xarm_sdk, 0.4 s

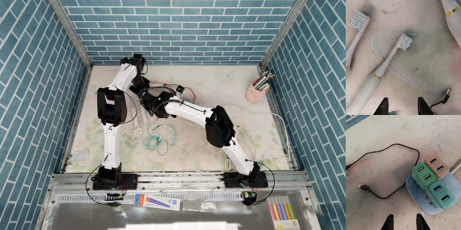R 364 16 118, 63 -38 -67, -59 -80 -10, 26. L 461 195 74, 5 -12 -99, 76 -64 12, 34. Camera -157 50 930, 49 -2 -87, -2 -100 1
right.set_servo_cartesian([363.9, 16.3, 118.2, -171.2, -47.2, -43.2])
right.set_gripper_position(237)
left.set_servo_cartesian([461.4, 195.0, 73.5, 173.3, 3.1, 49.2])
left.set_gripper_position(314)

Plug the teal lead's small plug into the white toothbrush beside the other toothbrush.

right.set_servo_cartesian([347.6, 61.9, 94.9, -171.0, -45.3, -41.3])
right.set_gripper_position(245)
left.set_servo_cartesian([415.2, 220.5, 82.0, 177.0, 4.3, 34.1])
left.set_gripper_position(312)
